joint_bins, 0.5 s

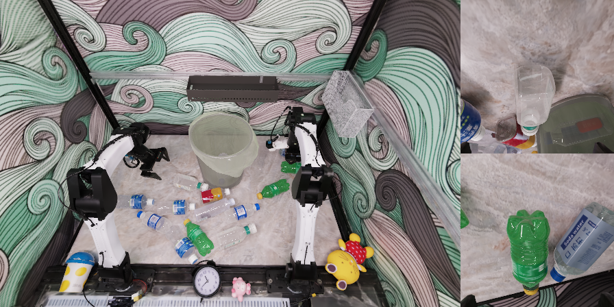R joints -3 136 140 -84 5 -88, 488 -345 152, 18 -10 -98, 98 -9 19, 91. L joints -1 116 103 -71 23 -78, 410 229 133, 8 -39 -92, 96 -22 18, 94. Camera -127 -71 879, 64 0 -76, 1 -100 0

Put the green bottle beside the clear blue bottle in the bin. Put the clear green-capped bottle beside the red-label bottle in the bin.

128 130 131 126 128 127 244 128 128 128 128 128 127 255
